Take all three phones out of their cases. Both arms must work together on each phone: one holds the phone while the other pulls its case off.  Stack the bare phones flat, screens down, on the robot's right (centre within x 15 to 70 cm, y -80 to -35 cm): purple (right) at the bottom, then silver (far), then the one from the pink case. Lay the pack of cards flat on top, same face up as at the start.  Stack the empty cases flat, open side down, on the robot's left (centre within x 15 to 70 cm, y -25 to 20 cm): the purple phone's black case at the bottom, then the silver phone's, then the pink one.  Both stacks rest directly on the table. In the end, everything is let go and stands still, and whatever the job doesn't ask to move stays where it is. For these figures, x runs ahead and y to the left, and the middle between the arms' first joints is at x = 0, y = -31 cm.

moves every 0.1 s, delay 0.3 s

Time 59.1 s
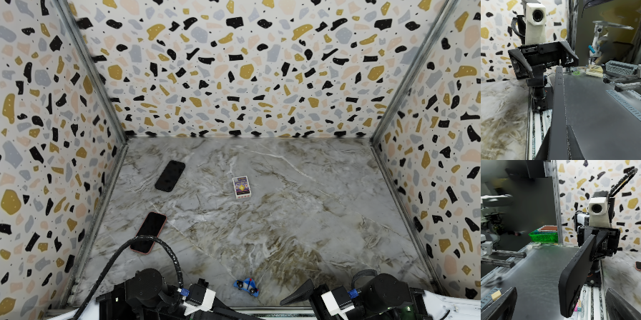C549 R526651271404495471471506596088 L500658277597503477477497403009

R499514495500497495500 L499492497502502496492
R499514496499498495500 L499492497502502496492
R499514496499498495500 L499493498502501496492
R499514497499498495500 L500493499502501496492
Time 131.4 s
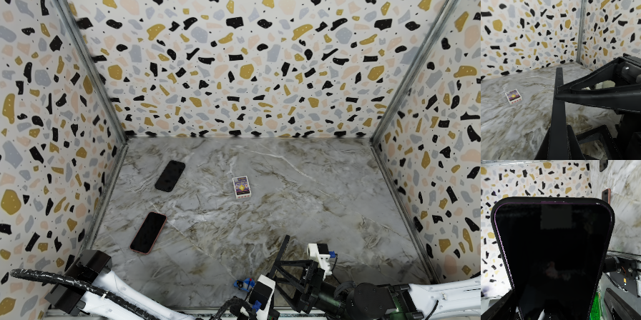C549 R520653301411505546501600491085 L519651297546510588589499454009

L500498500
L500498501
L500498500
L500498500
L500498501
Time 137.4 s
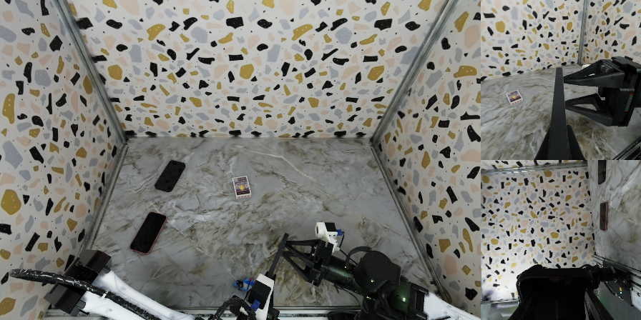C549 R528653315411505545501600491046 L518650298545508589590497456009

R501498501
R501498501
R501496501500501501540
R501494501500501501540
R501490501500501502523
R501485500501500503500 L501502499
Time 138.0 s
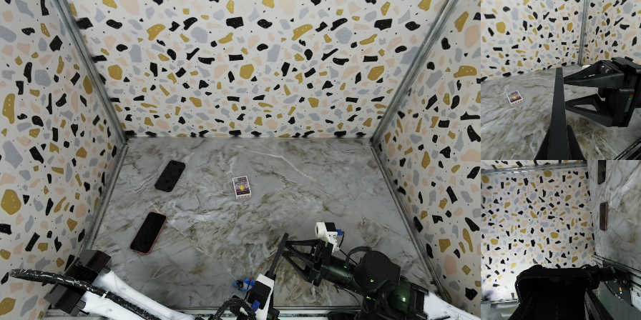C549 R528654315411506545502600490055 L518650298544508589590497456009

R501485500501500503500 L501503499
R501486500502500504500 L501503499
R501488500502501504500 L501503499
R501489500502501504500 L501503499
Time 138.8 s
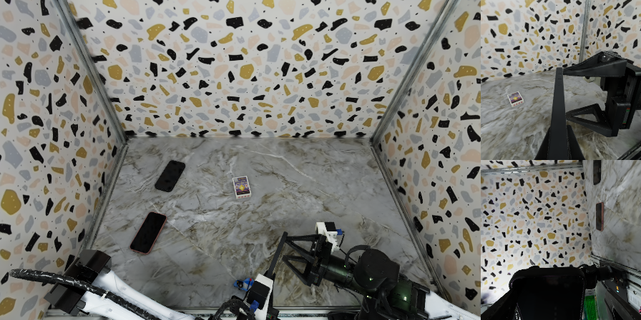C549 R528654315411509545504599489086 L518650298544507590590497457009

R502489501502501504500
R501489500502500504500
R501489500502500504500
R501490500501500503500
R500491500501500503500
R500491500501500503500
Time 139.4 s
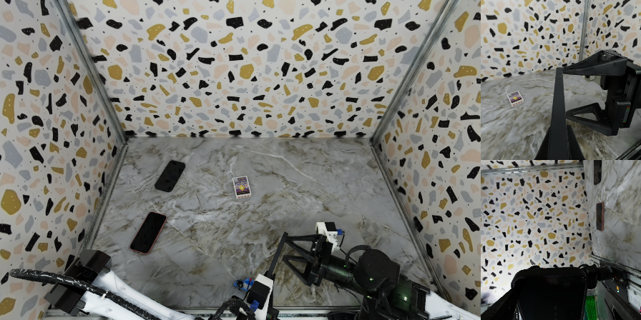C549 R528654315411508545504599489086 L518650298544507590590497456009

R500491500501500503500
R500491500501500503500
R500492500501500503500
R500492500
R500492500
R500493500
R500493500
R500493500
R500493500
R500494500
R500494500
R500494500
R500494501
R500495500
R500495500
R500496500 L500502500
R500497501 L500502500
R500497501 L500502500
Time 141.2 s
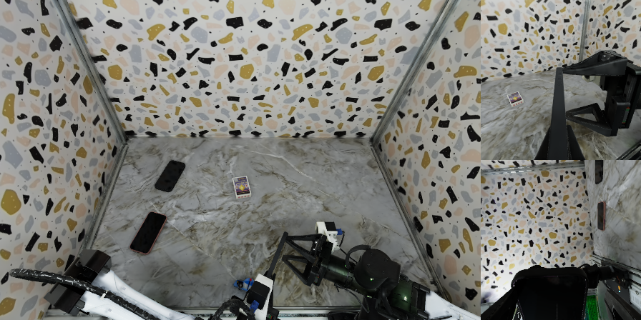C549 R528653315411508545503599489086 L518649298544507590590497456009

R501497500 L501502500
R501497500 L501502500
R501497500 L501502500
R501497500 L501502500
R501497500 L501502500
R501498500 L501502500
R501498500 L501502500
R500498500 L501502500
L500502500
L500502500
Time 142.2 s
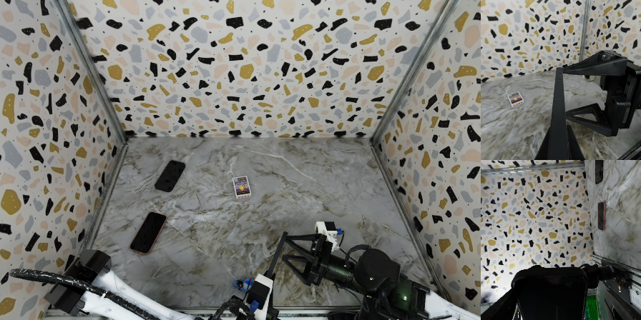C549 R528653315411508545503599489086 L518649298544506590590497457009

R499499501 L500502500
R498499502 L500502500
R497498502 L500502500
R495499503 L500502500
R496498503 L500502500
R497497502 L500503500
R498497501 L501503499
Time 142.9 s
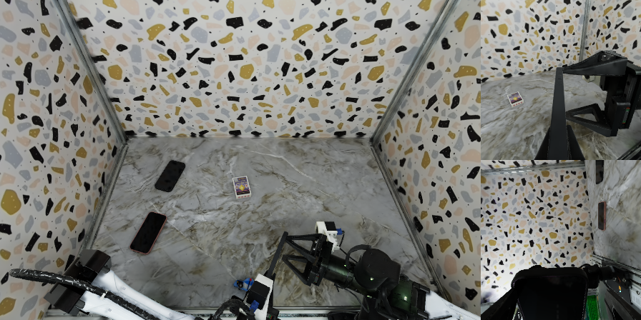C549 R528653315411507545503599489086 L518649298544506590590497457009

R498498501 L501503499
R497498501 L501503499
R497499501 L501503499
R498497501 L501503499
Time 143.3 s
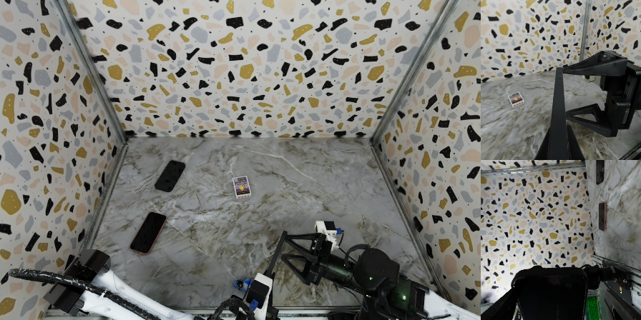C549 R528653315411507545502599489086 L518649298543506590590497457009

R499496500 L502502498
R499496500 L502502498
R499496500 L502501498
R499496500 L502501498
R499496500 L502501498
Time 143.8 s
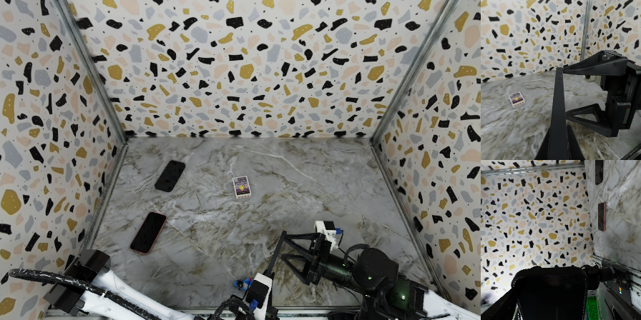C549 R527653315411508545503599489086 L517649298543506590590497457009

R499496500 L502501498
R499496500501500502460 L502501498
R499496500501500501460 L502501498
R499501499500499500478 L502499498
R499509498499499497500 L501497499
R499509498499499497500 L501497499
R499509498499499497500 L501497499
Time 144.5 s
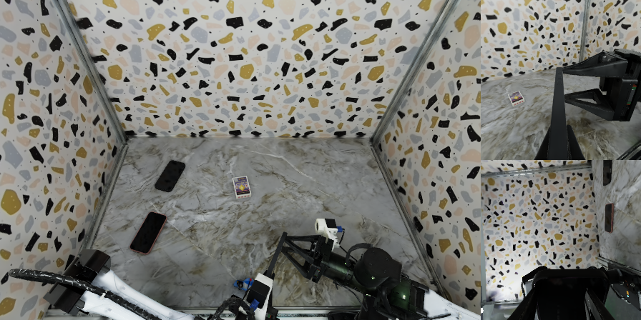C549 R528649316412503547499600491047 L518650298544508590590498456009

R500509499499499497500 L501497499
R500509499499499497500 L501497499
R499509499499499497500 L501497499
R499509499499499497500 L501497499
R500509499 L501497499
R500508499 L501498499
R499509499499499497500 L501498499
R499509499499499497500 L501498499
R499509499499500497500 L501498499
R499509499 L501498499
R500509500 L501498499
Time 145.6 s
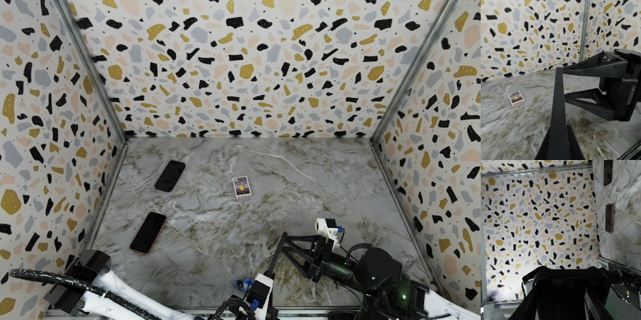C549 R528649316412503547499600491046 L518650298544507590590498456009

R500509500 L501498499
R500509500 L501498499
R502508499 L501498499
R505508498 L501498499
R506508497 L500498500
R507507497 L499497501
R505506498 L498497502
R504505499 L497496503
R502504501 L496495504501497499492
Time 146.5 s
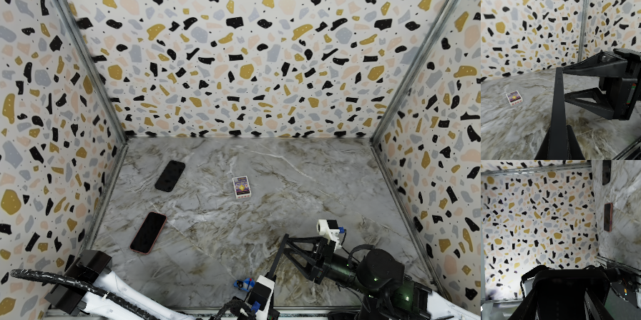C549 R529650315411504546500600491046 L519651297545508589589498455009

R502503501 L496495504501497499492
R501503501 L496495504501497499492
R501503501 L496495504502497499492
R501503501 L496497504502498499492
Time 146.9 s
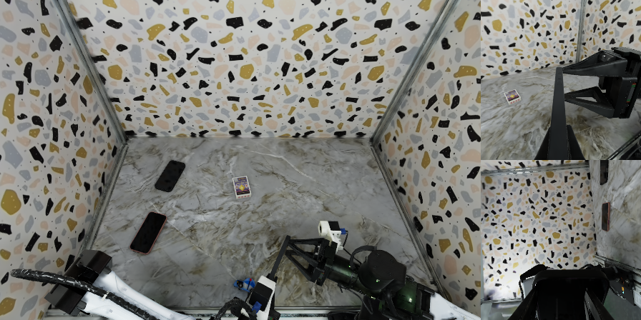C549 R530650314411505546501600491046 L519651297546509588589498454009

R501503501 L496497504502498499492
R501503501 L497497504502498499492
R501504501 L496498504502498499492
R501504501 L496498503
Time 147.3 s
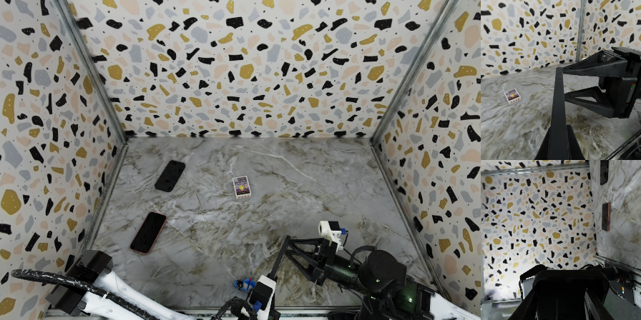C549 R530650314411504546500600491046 L519651297546510588589498454009

R500504501 L496498502
R500504501 L496497502
R500503501 L496497502
R500503501 L497497502
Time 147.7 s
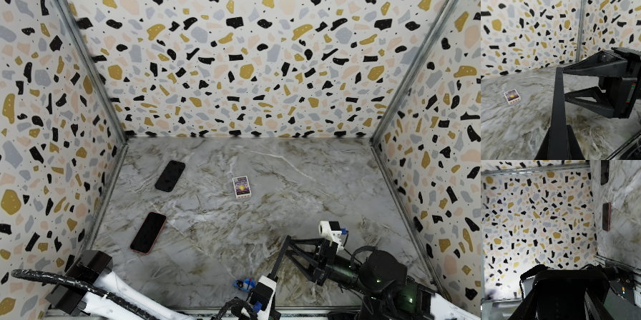C549 R530650314411504546500600491046 L519651297546510588589498454009

R500503500 L497497502
R500505500 L498494502
R500505500 L498494502
R500505500 L498495501
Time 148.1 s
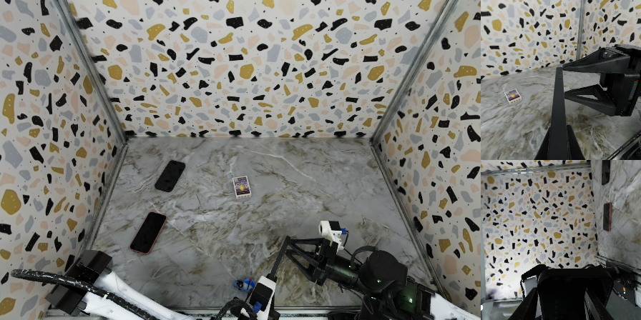C549 R530650314411503546499600492046 L519652297546510588589499454009

R500505500 L499495501
R500505500 L499496501
R500505500 L499496501
R499505500499499498540 L499496501
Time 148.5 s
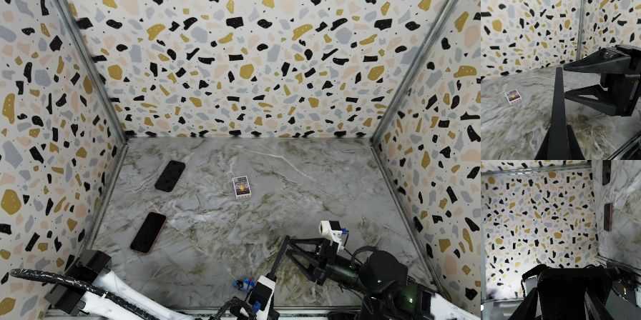C549 R530650314411503546499600492046 L519651297546510588589499454009

R500505500499499499540 L499497501
R499504499499499499527 L500497501
R499503500499500499507 L500498500
hold
hold
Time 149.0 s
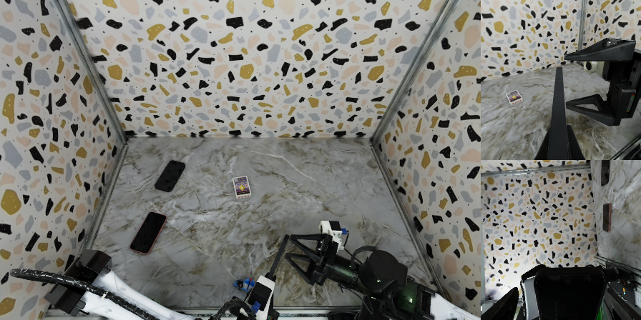C549 R530650315412504546500600491086 L518651297545509589589499455009

hold
hold
hold
hold
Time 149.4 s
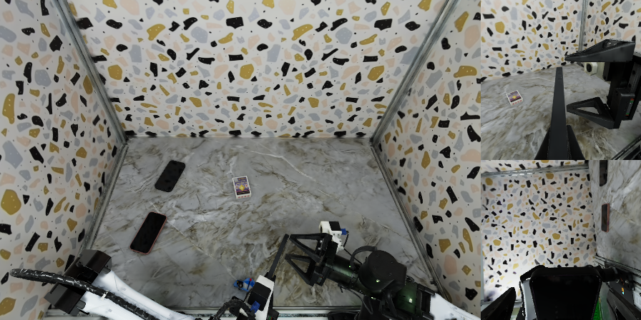C549 R530651315412505546501600491090 L518650297545508589589498455009

hold
hold
hold
hold
hold
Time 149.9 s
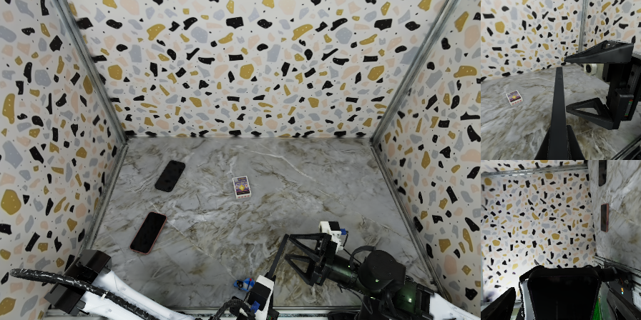C549 R530651315412505546501600490090 L518650297545508589589498455009

hold
R499499500
R498499501
R497499502
R496498502
R497496501
R498493500502499503500
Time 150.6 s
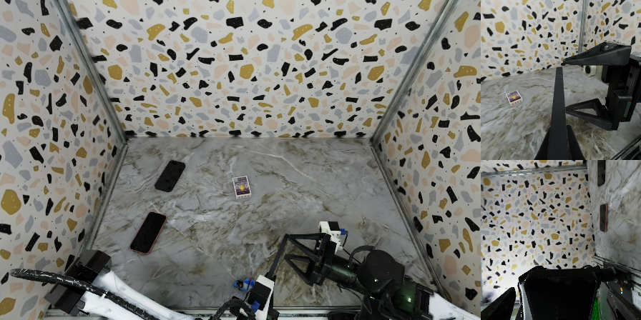C549 R529652315412506546502599490090 L518650297545508589589498455009

R500492500502500504500
R500492500502500503500
R500493499502500503500
R500493500502500503500
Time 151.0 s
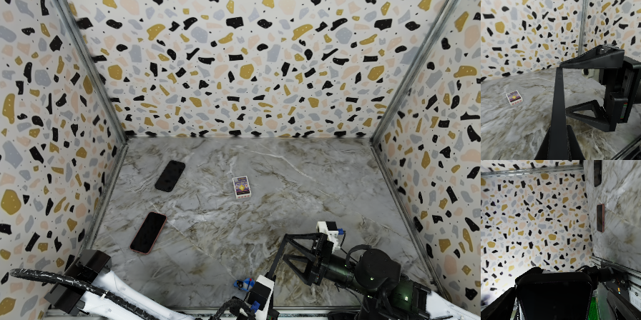C549 R529653315412508546503599489090 L518650297545508589589498455009

R500494500
R500496500
hold
hold
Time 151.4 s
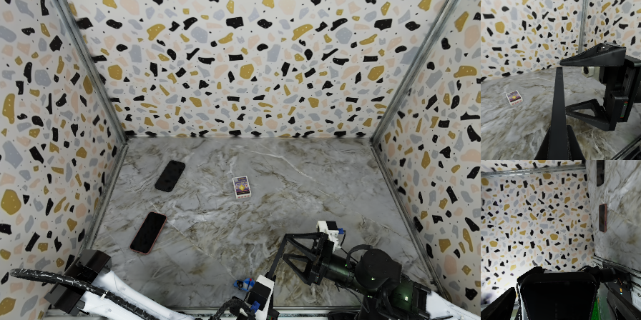C549 R529652315412506546502599490090 L518650297545508589589498455009

hold
hold
hold
hold
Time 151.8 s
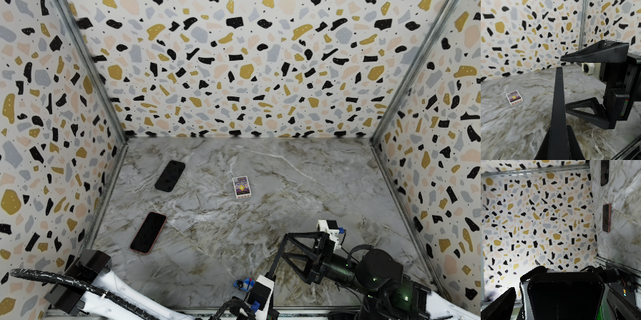C549 R529651315412504547500600491090 L518650297545508589589498455009

hold
hold
R500500499500500499470
R500500499500500499470
R500500500500500499483
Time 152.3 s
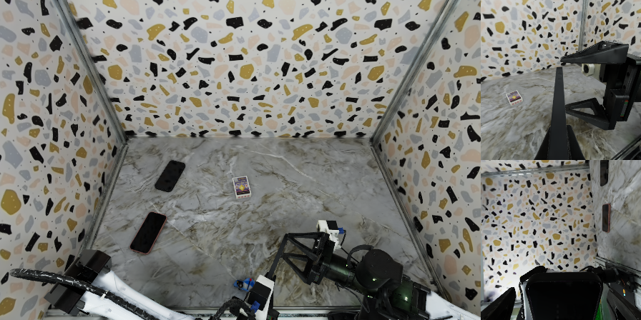C549 R529651315412504546500600491090 L518650297545508589589498455009

R500502500
R500502500
R500502500
R500502500
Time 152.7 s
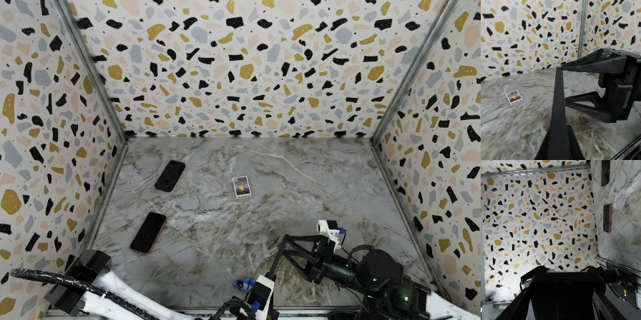C549 R529651315412504547500600491062 L518650297545508589589498455009

R500502500
R500502500
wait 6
R500501500499500500530
R500501500499500500530
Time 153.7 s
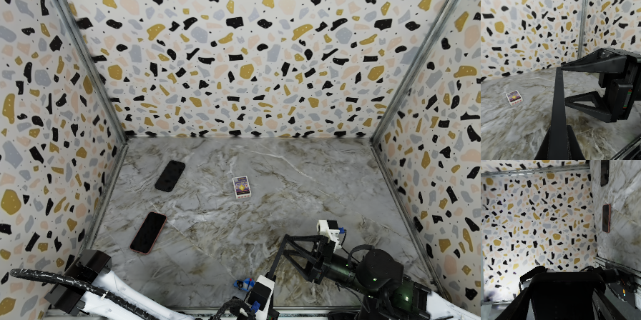C549 R529651315412504547500600491062 L518650297545508589589498455009

R500498500500500501516
R500493500501500503500
R500492500501500504500
R500492500501500504500
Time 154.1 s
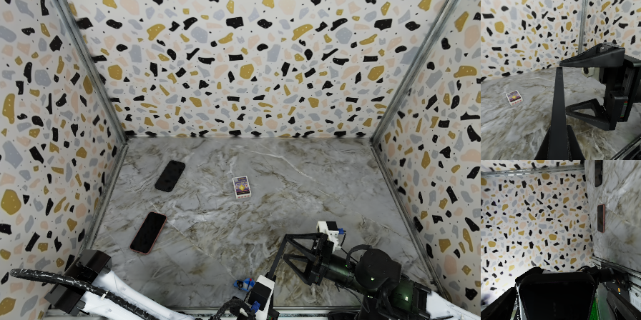C549 R529653315412508547504599489090 L518650297545508589589498455009

R500492500501500504500
R500493500501500503500
R500494500
R500496500
R500497500
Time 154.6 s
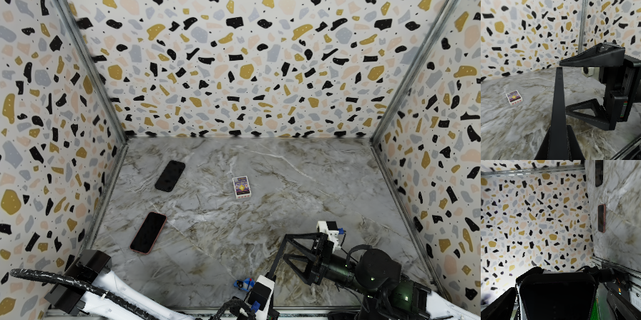C549 R529652315412507547503599490090 L518650297545508589589498455009

hold
hold
hold
hold
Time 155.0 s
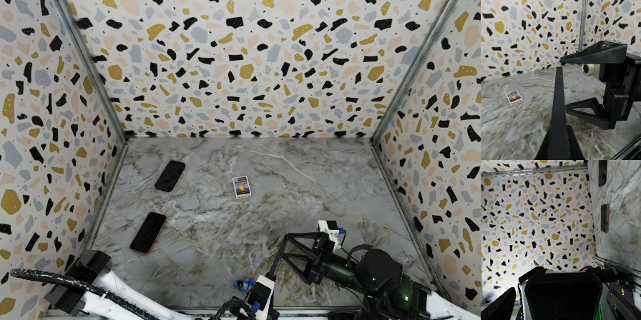C549 R529651315412505547501600490090 L518650297545508589589498455009

R499500501501500502500
R498500501502500505500
R498501501502500504500
R498504501
R499505501
R499505501
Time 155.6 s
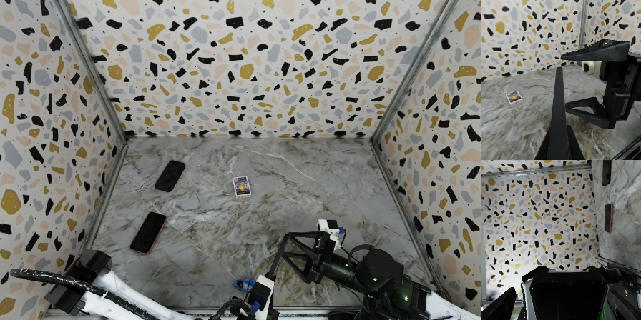C549 R528650316412502547498600492090 L518650297545508589589498455009

R499506500
R499506500
R499506500
R500505501
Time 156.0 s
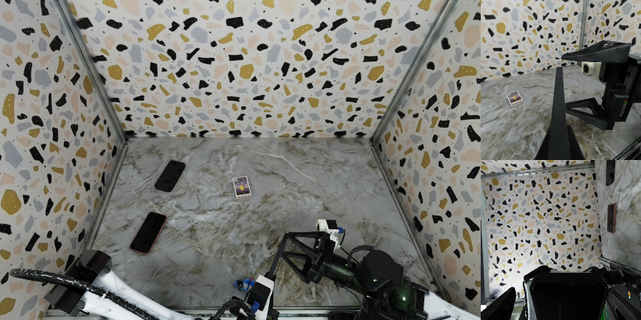C549 R528650316412500547496600493090 L518650297545508589589498455009

R500504500
R500503500
R500503500
R500503500
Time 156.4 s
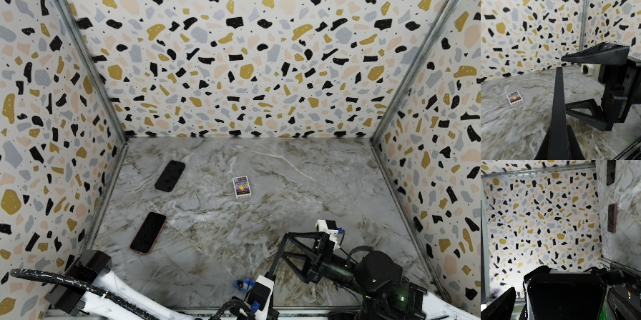C549 R528650316412500547496600493090 L518650297545508589589498455009

R500503500
R500503500
R500503500
R500503500
R500503500
R500502500
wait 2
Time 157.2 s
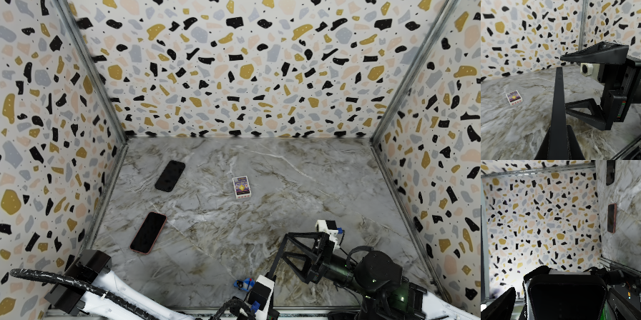C549 R528650316412500547496600493090 L518650297545508589589498455009

hold
hold
hold
hold
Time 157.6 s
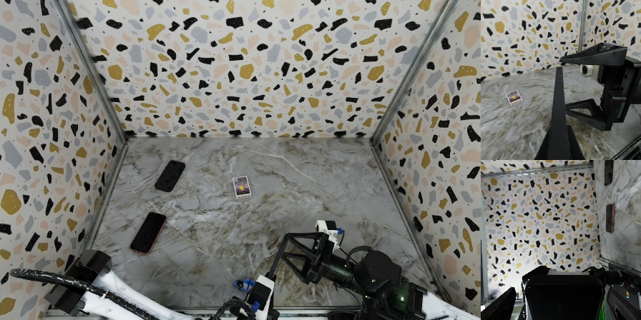C549 R528651316412501547497600492090 L518650297545508589589498455009

R500499500500500501470
R500499500500500501470
R500498500501500501483
R500497500501500501487
R500497500501500501488
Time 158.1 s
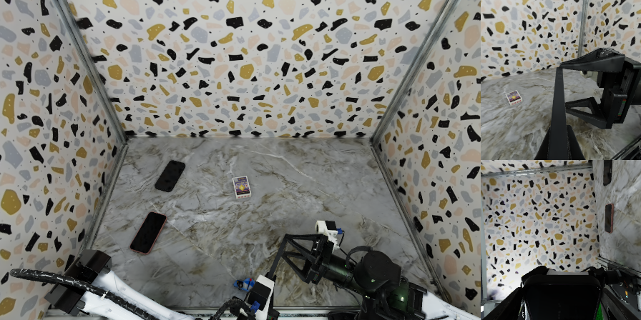C549 R528652316412502547498600492075 L518650297545508589589497455009

R500497500501500501488
R500497500
R500497500
R500497500
R500497500
R500497500
R500497500
R500497500
R500497500
R500497500
R500497500
R500497500
R500498500
R500497500
R498496501
R496495503502499501490
R494494504502498501490
R493494504502497501490
R493495504502496500490 L503502499
